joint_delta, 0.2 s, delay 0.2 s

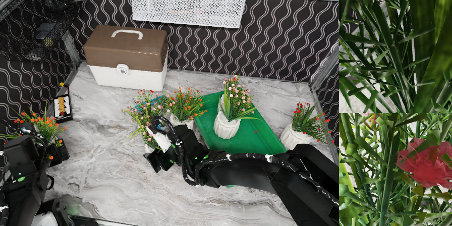R joints 53 101 48 17 -2 -1, 273 72 79, 46 68 -58, 83 -56 0, 91. L joints 30 37 10 -8 -1 -1, 215 434 79, 69 43 -58, 52 -85 -1, 92. Camera -75 -21 720, 61 9 -79, 14 -99 0

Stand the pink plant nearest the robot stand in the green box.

R490462512488488491459 L499511474533509500459
